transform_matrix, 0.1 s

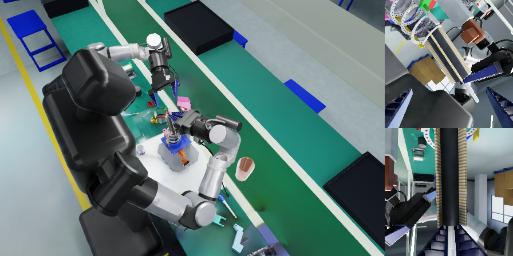R 286 17 373, -26 87 -41, -95 -30 -4, 10. L 311 101 355, -30 -90 -32, 64 -44 63, 102. Camera 26 -536 1228, 29 45 -84, 83 -55 0
right matrix: 0.155 -0.954 -0.257 0.286 -0.383 -0.298 0.875 0.017 -0.911 -0.037 -0.411 0.373; gripper: 0.010
left matrix: 0.710 0.637 -0.299 0.311 0.016 -0.440 -0.898 0.101 -0.704 0.633 -0.323 0.355; gripper: 0.102

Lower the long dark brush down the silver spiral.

right matrix: 0.145 -0.954 -0.261 0.283 -0.386 -0.298 0.873 0.017 -0.911 -0.026 -0.412 0.375; gripper: 0.000
left matrix: 0.711 0.637 -0.300 0.311 0.016 -0.440 -0.898 0.101 -0.703 0.633 -0.323 0.355; gripper: 0.103
